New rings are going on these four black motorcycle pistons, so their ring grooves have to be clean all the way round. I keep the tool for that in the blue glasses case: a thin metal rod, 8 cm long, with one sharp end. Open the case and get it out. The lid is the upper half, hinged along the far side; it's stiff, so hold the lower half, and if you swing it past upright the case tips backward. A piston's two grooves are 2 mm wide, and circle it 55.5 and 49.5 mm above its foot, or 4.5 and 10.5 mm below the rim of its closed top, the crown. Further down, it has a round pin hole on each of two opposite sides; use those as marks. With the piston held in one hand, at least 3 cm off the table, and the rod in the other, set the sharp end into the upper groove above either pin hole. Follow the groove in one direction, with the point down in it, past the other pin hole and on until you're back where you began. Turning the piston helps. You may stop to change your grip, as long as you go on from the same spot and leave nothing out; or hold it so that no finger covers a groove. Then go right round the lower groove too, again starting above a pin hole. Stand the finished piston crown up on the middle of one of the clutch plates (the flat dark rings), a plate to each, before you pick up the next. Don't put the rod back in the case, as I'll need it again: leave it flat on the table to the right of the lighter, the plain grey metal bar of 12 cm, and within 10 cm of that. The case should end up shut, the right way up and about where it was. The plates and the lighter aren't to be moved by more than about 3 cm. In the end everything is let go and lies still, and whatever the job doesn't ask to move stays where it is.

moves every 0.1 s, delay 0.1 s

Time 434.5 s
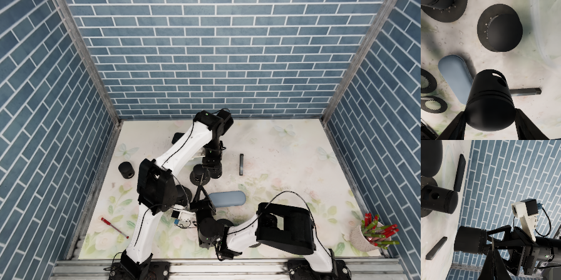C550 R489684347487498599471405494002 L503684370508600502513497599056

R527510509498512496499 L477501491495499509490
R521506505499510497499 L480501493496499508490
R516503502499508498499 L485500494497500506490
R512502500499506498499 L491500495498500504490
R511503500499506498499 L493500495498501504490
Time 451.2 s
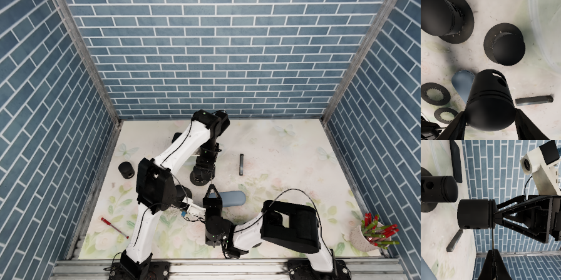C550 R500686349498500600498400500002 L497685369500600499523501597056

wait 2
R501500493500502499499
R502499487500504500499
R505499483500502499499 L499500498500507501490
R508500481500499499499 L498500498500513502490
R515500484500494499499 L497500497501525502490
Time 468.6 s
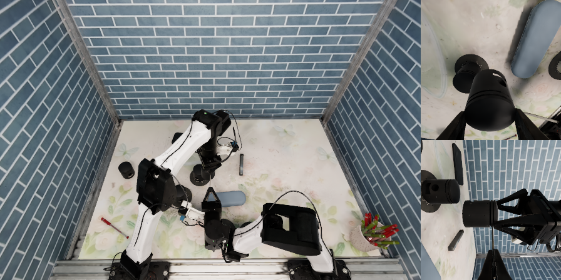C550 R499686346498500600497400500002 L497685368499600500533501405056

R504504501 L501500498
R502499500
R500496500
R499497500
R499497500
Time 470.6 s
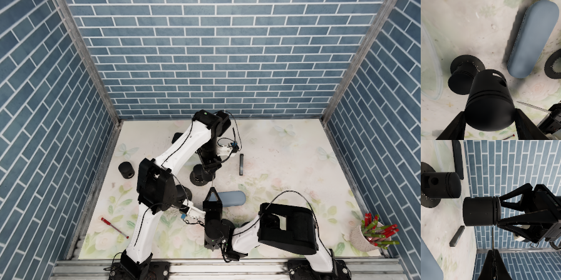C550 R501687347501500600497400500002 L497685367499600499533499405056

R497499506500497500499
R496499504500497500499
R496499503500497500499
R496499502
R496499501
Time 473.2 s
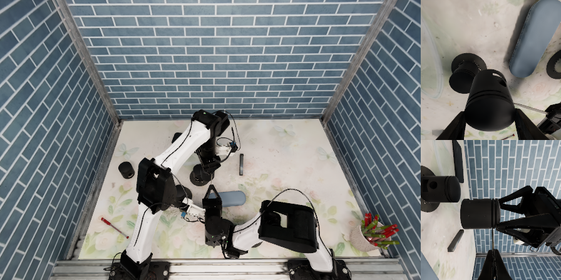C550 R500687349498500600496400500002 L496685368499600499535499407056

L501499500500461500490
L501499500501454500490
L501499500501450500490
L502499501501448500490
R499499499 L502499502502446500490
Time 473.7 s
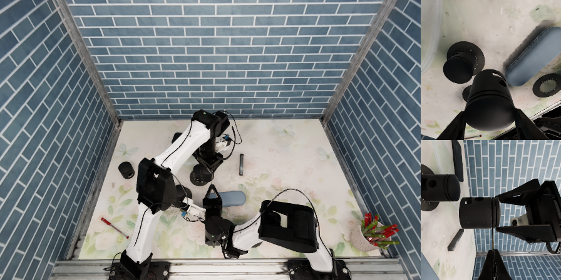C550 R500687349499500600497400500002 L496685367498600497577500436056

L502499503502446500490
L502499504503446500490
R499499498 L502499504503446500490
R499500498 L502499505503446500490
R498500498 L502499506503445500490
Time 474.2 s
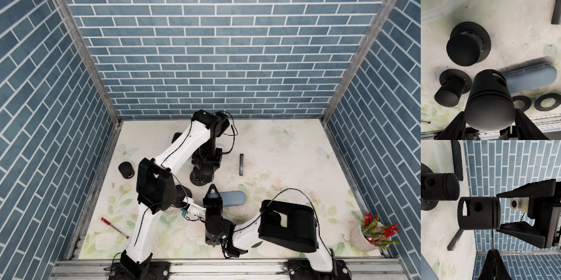C550 R501687350500500600497400500002 L496685366498600495600502493056

R498500498 L502499506504445500490
R498500498 L502499507504445501490
R498500498 L502500508504446501490
R498500498 L502499509505446501490
R498500498 L502500510505445501490
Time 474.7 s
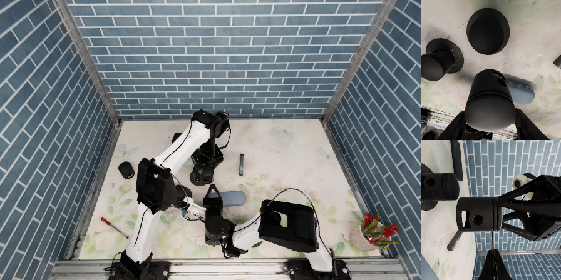C550 R501687350500500600497400500002 L495685365498600493588505547056

R498500498 L503500511505444501490
R498500498 L504500512506443500490
R498500498 L504500513507451500490
R498500499 L504500515507458500490
R498500499 L504500515507471500490
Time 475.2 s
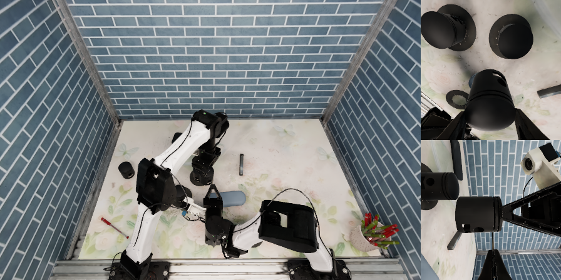C550 R501687349500500600497400500002 L495684364497600492543509590056

R498500499 L504500515507482499490
L505501516507489499490
L505501515507493499490
L505501515507495499490
L505501515507496499490
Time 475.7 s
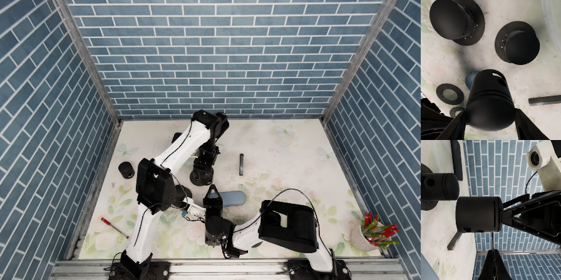C550 R501687349500500600497400500002 L495684364497600492530509595056

L505500515507497499490
L504500513506498499490
L504500513506499499490
L503500511505500499490
R502500502
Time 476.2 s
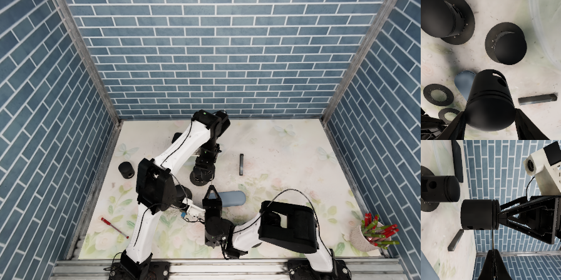C550 R499687348497500600497400500002 L497684369500600500527500596056

R510502506500505500499 L493501491496501503490
R514504507499507499499 L489501488494501504490
R514504506499507499499 L489502488494501504490
R512504505499506498499 L490501489494501504490
R510504503499504498499 L492501491495501503490
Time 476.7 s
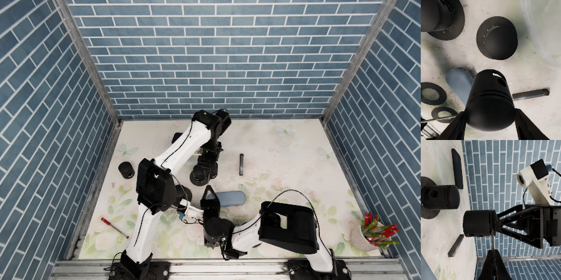C550 R497686348494500600499400499002 L499684370502600502527498596056

R508504502499503498499 L494501492496501503490
R507504502499502498499 L494502492496501503490
R506503502 L494502492496501503490
R504502502 L495502493496501502490
R502501501 L496502494497500502490
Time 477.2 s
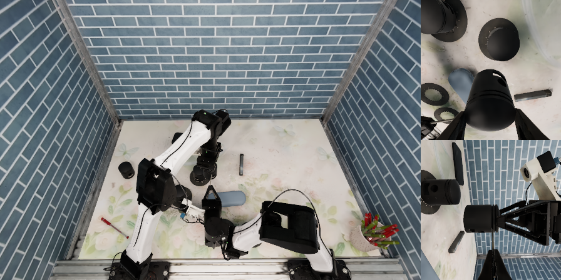C550 R500687349498500600498400500002 L497684369500600500528500596056

R498501499 L498501497
R496500498 L499501498
R496500498
R496500498 L501501501
R497501498 L501501502
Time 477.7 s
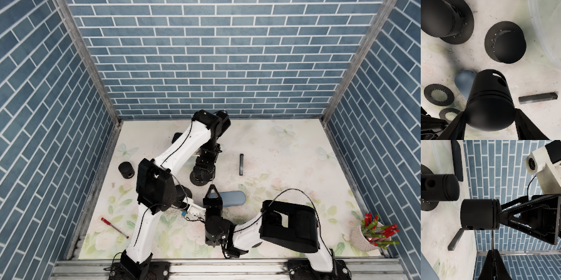C550 R501687349499501600497400501002 L497684367499600498528502596056

R497501498 L501501501
R497500499 L501501501
R498500499 L501501502
R498500499 L501501502
R498500499 L502500502
L502500503
R498499500 L502499503
L502499503
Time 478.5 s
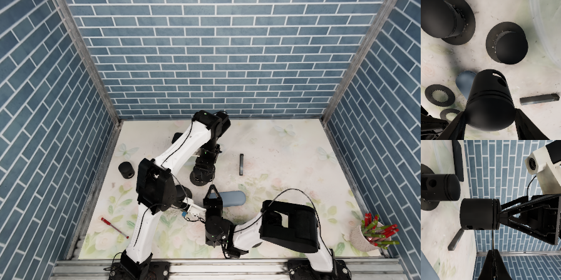C550 R501687349499501600497400501002 L496685367498600498528503596056

R498499500 L502499503501498499490
R497499501 L502499503501497499490
R496499501501498500499 L502499503501494499490
R496499500 L502499503501492499490
R495499500 L502499503501490499490
R495499500501497501499 L503499503501489499490
R494499500501497502499 L503499503501490499490
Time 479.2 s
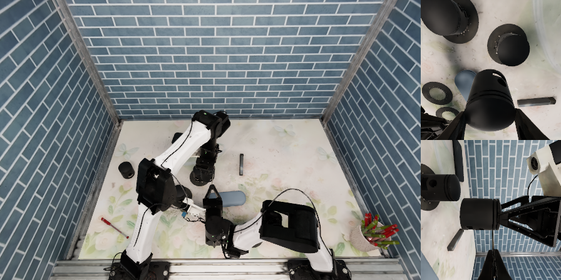C550 R500687349498501600496400501002 L496685367498600497519503598056

R494499500501497502499 L503500503501491499490
R495500500501497502499 L504500504502494498490
R495500500501498502499 L504500504502496498490
R495500500 L504500504502498498490
R495500500 L504500504
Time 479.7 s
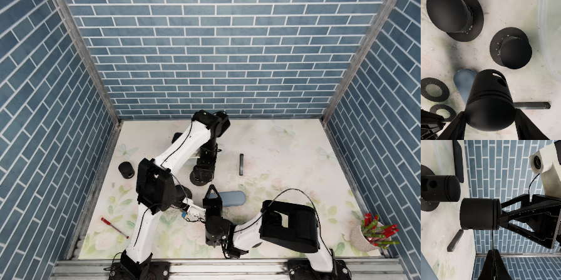C550 R500687349498500600496400500002 L496685367497600497512503599056

R495499500 L504500504
R496499500 L504500504
R496499500 L504500504
R497499500 L503500503
R497499500 L503500501
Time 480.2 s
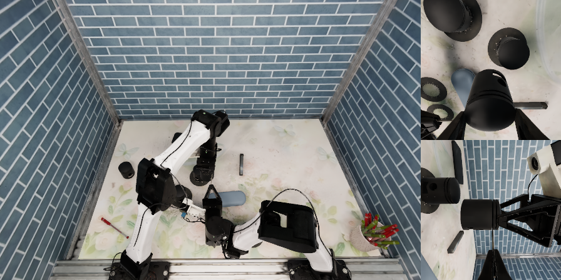C550 R499687349496500600497400500002 L496685368498600499511501599056

R498499500 L502500500
L500500497
L500500496
L499500496
L499500496
L499500496
L500499496
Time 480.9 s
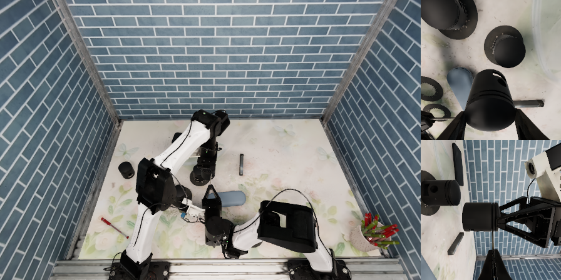C550 R499687349496500600497400500002 L496685369499600500511500599056

L500499496
L500499497
L500499497
R502499495499503501499 L500499497
R503499490499507501499 L500499497
R505497483499507500499 L500499498
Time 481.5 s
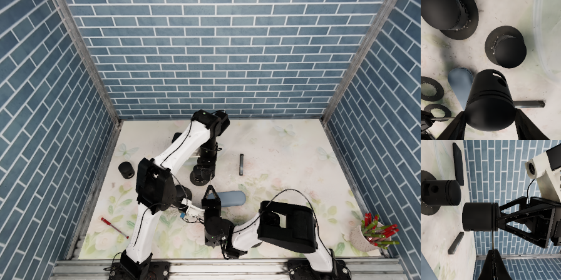C550 R498687348497500600497400500002 L496685368499600498511502599056

R508495477500505500499
R515495486500503500499 L501499505
R524495497500502500499 L498499508503500501490
R544496513500499498499 L496499509503499501490
R559496523500495497499 L496499508503499501490
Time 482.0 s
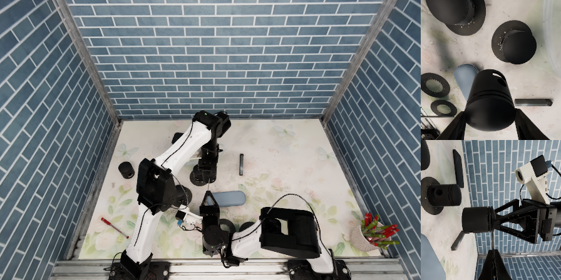C550 R499685343494500600499400500002 L498685366501600496512504599056

R570496531500491497499 L498500506
R572494532500487499499 L497500505
R565496527499483500499 L500501500501504501490
R557498521499481500499 L503502496501508501490
R547502514499479500499 L511505487500519500490
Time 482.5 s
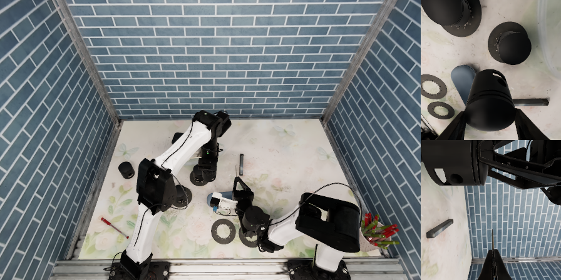C550 R529681357483499599499400499002 L498685367500600498513502599056

R542506509499479499499 L516507479500528500490
R539508505498479498499 L524508468499540500490
R537508503498478498499 L530503463501548498490
R536509502497477498499 L532499462502553497490
R534515500495476497499 L531499462502555496490
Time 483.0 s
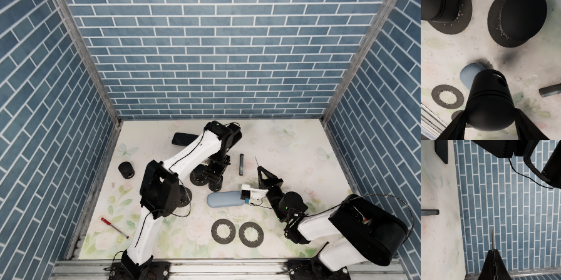C550 R550677365466494594501400494002 L507691356497600496556505583056

R528521497493474496499 L530501464502556497490
R522523493492471496499 L529504464501557497490
R516525490492468497499 L529505464501557497490
R512524491492466498499 L529504464501557497490
R511520491493465499499 L529503464501557497490
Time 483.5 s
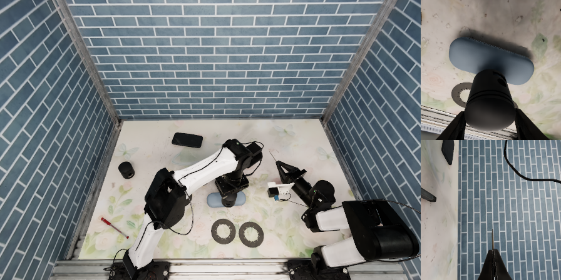C550 R565679370442498582499400496002 L519695341497600497596504527056

R511514489495465500499 L530503464501557497490
R510512487495468500499 L530507463500557498490
R509514486494471501499 L529510463500557499490
R506515486493478501499 L529514465499555500490
R505517487491484502499 L529519467499554501490
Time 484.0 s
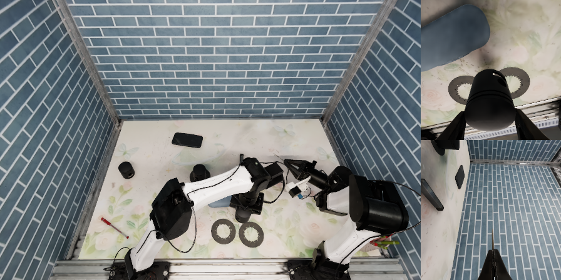C550 R572679371417498556497400492002 L531696325499600499591501459056

R501515489491491502499 L526521473499546500490
R501515492490496503499 L522520478500539499490
R501515495490500503499 L515516487500527499490
R503515497490502503499 L510514492500518499490
R504515499490503504499 L505513498499510500490
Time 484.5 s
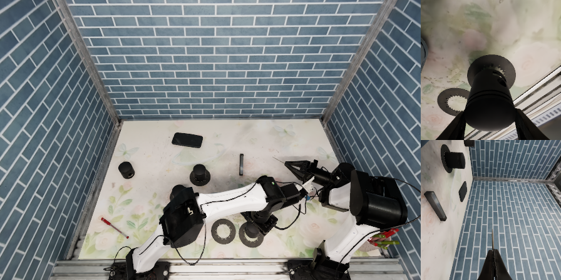C550 R571679368411499546497400491002 L538701317499600500565500424056

R504515500490504503499 L502511499499506501490
R503513500491504503499 L501510498499504501490
R502509498493503502499 L500509498
R501505499496502501499 L500508498
R501502500 L500508498
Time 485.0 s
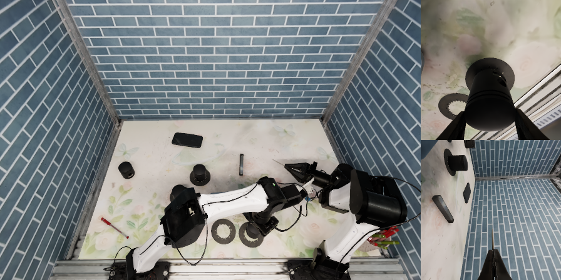C550 R572683367412500547500400501002 L540702317500600500560500420056

L499508498
L499507498
R500497500 L499504498
R500497500
R500497499
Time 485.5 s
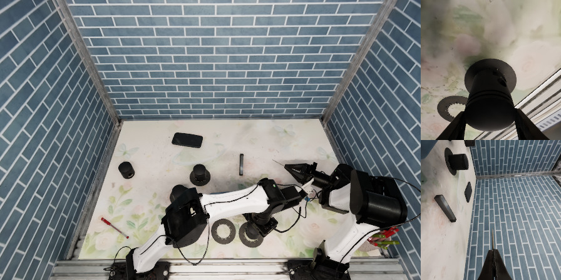C550 R572683368412501548500400501002 L539704317498600499560501420056

R500498500
hold
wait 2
L500500499
L499501499
L498504498
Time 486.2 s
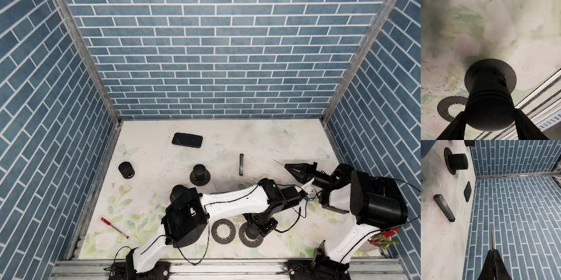C550 R572683368412501548500400501002 L539705317498600499560501420056

L498505498
L499503498
L501500499
L501501499
hold
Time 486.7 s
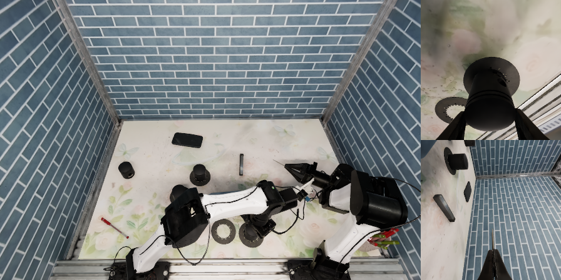C550 R572683368412501548500400501002 L538707316497600499560501420056

hold
L501500499501499499514
L501500499501499499511
L501500499500499499509
L502497500
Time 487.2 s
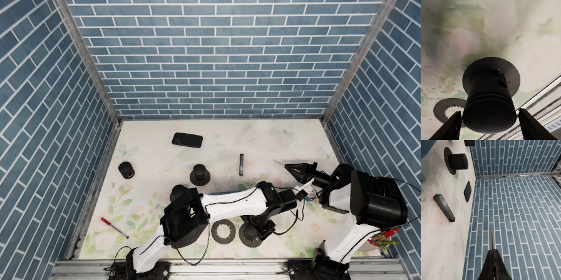C550 R572683368412501548500400501002 L538708316497600499559501420066

L502496501
L501496501
L500496501500500499508
L501496501500500499508
L501496501500500499505
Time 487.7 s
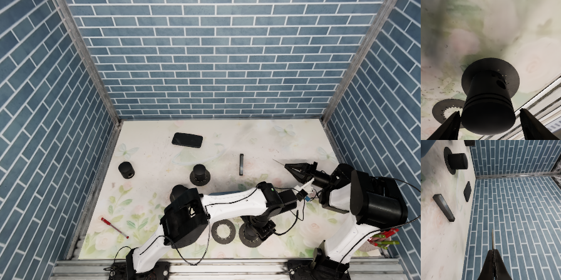C550 R572683368412501548500400500002 L538708316498600499560501420073

L501496500
L501496500
L501496500
L501496500
L501497500
L500497500
L500498500
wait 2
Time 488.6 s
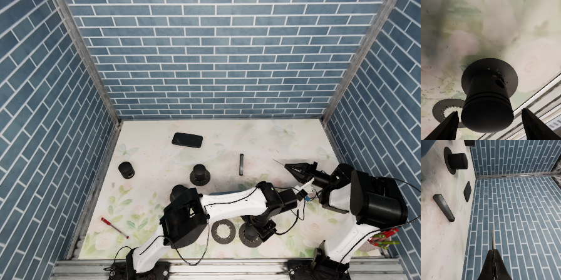C550 R572683368412501548500400500002 L538707316499600499560500420073

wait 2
L498495501
L496489501
L485482507500503500500
L474478512500505500500
L453482523500508501500
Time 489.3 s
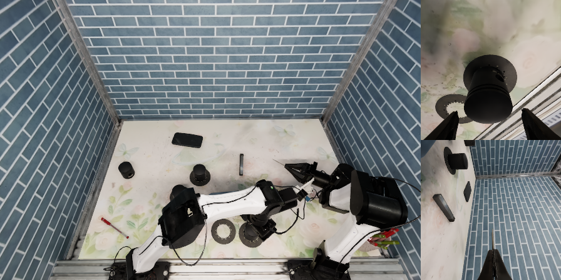C550 R572683368412501548500400500002 L537703316500600499559500419073

L435490531500511503500
L424501535500514504500
L425506538500517502500
L427508538500519501500
L429508539501521500500
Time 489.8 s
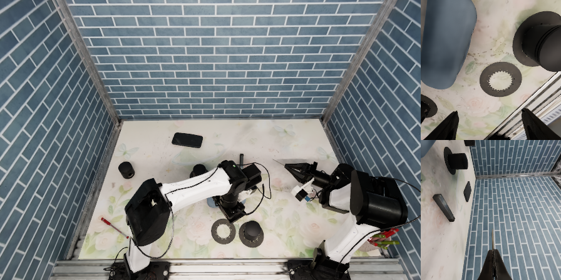C550 R572683368412501548500400500002 L507697331499600498551499414073

L430508539501522500500
L429509538501523500500
L428509537500523501500
L427509536500524501500
L427509535500524501500
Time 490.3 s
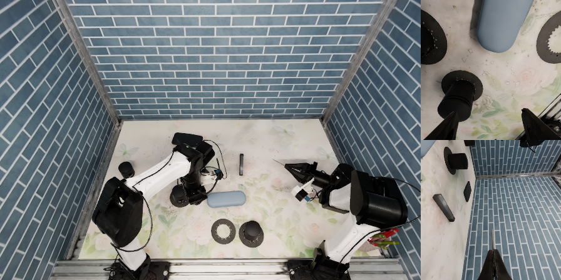C550 R572683368412501548500400500002 L477697347500600499536499407073

L427509534500525501500
L427509534499525501500
L427509535499525502500
L428509538498525502500
L427513537497525502500
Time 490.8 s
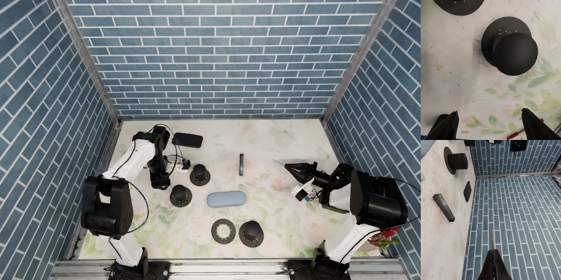C550 R572683368412501548500400500002 L446695363501600503518503402073

L427514534495525501500
L427514532495524501500
L431516530494523500500
L436518526494521500500
L448522519493517499500
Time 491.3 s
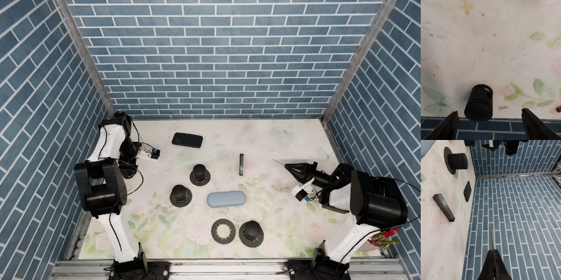C550 R572683368412501548500400500002 L415695381499600506498506400073

L459524512492514499500
L475523505492510498500
L485522500492507498500
L494521496492505498500
L497520494493503498500
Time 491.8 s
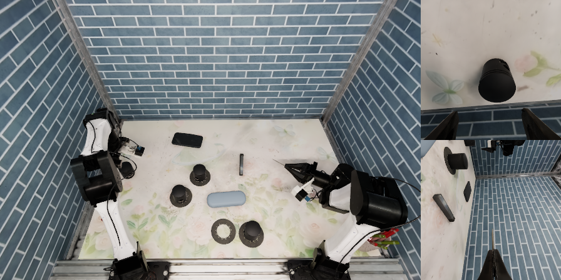C550 R572683368412501548500400500002 L403697386499600505487504401073

L498520494493502498500
L498520494493501498500
L498520494494501498500
L498520495494500498500
L498518495495500498500
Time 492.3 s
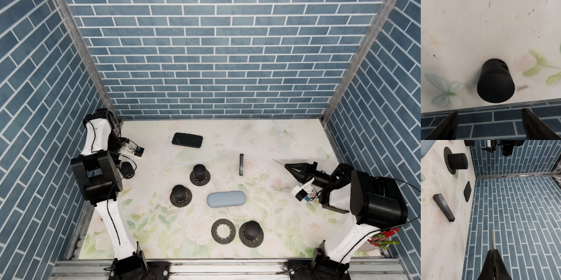C550 R572683368412501548500400500002 L403698386499600503486503401073

L499512496496500499500
L501506497
L501502498
L502501498
L502501498
L502501498
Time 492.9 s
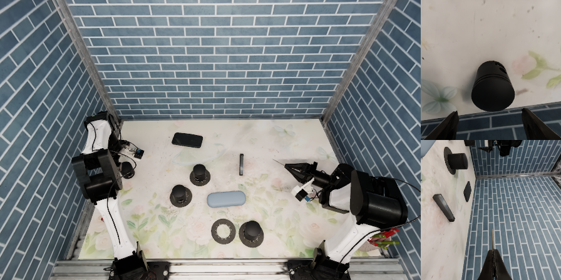C550 R572683368412501548500400500002 L403702385500600499486499401073

hold
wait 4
L500500500
L501502500
L502505500
L502507501501499500500
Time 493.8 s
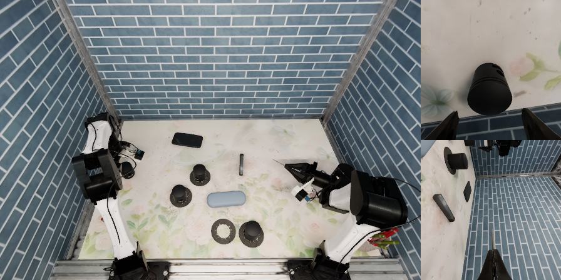C550 R572683368412501548500400500002 L403703383501600497486497401073

L500505503
L500503505503498501500
L500503506504498501500
L500504506504498501500
L501502506504498501500
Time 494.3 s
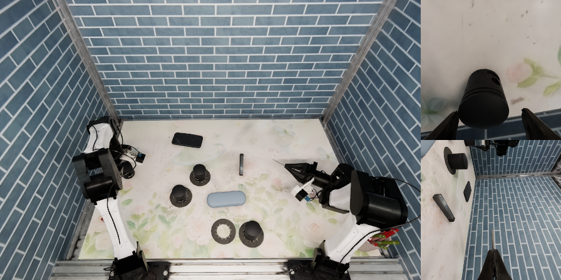C550 R572683368412501548500400500002 L403707382501600495486495401073

L501499507505498501500
L500496508505498501500
L500494507504498501500
L499492508505498501500
L500492508505498501500
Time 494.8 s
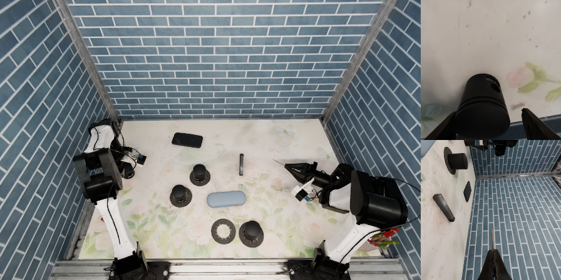C550 R572683368412501548500400500002 L404709382502600495487495401073

L499492508505499501500
L500492507504499501500
L500492505503499501500
L500493504
L500493503
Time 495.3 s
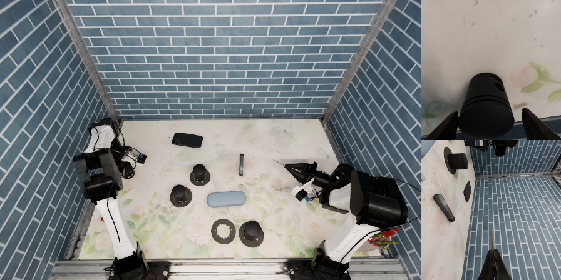C550 R572683368412501548500400500002 L404709383501600497489497401073

L499495502
L499497502
hold
hold
hold
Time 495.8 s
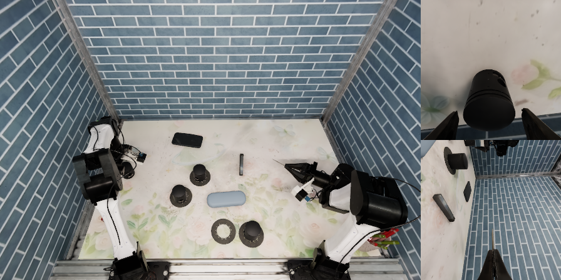C550 R572683368412501548500400500002 L404707384500600499489499401073

hold
L500502499
L500502499
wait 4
L501502499500501500493
L501502499500501500493
hold
hold
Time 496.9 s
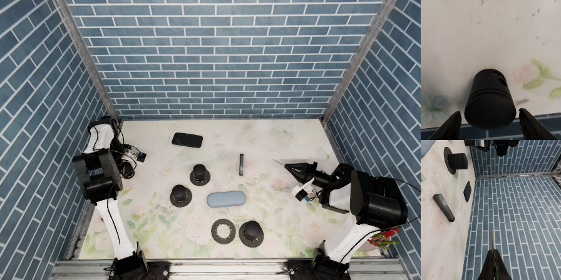C550 R572683368412501548500400500002 L404707384500600499489499401067

L501501499
L501501499
hold
hold
hold
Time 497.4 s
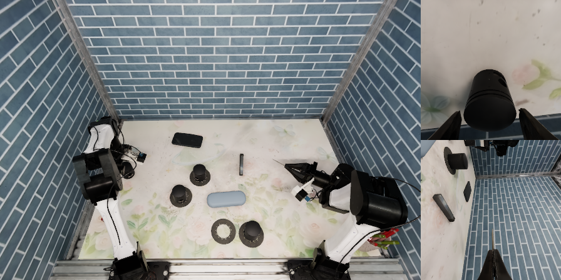C550 R572683368412501548500400500002 L404708384500600499489499401067

hold
hold
hold
L500498500
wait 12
L500500500500499500460
L500500500500499500460
L500500500499500500460
L500500499499500500460
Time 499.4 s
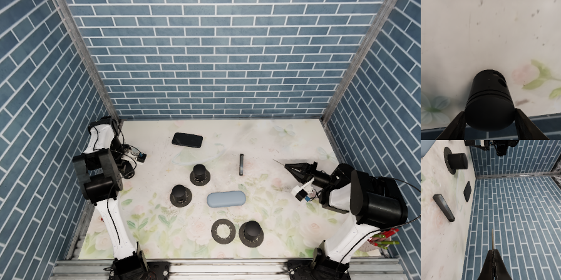C550 R572683368412501548500400500002 L404707384500600499488499401056

L499500500500500500460
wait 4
L500495500
L502490500
L504477498
L507465496
